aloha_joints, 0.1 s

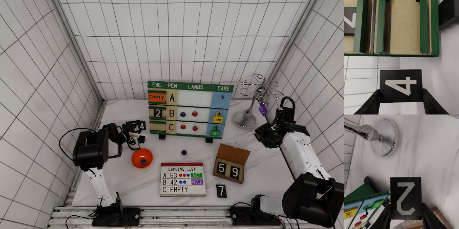R joints -16 75 62 -47 -8 47, 316 -371 174, 49 0 -87, -76 -49 -43, 43. L joints 8 113 39 54 43 93, 445 253 87, 77 -58 -25, -32 -1 -95, 59. Camera -142 57 885, 65 0 -76, 0 -100 -1
[0.142, 1.966, 0.684, 0.938, 0.751, 1.625, 0.63, -0.279, 1.316, 1.080, -0.825, -0.135, 0.814, 0.46]

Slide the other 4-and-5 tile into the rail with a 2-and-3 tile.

[0.194, 1.858, 0.830, 0.623, 0.836, 1.710, 0.51, -0.279, 1.316, 1.080, -0.825, -0.135, 0.814, 0.35]
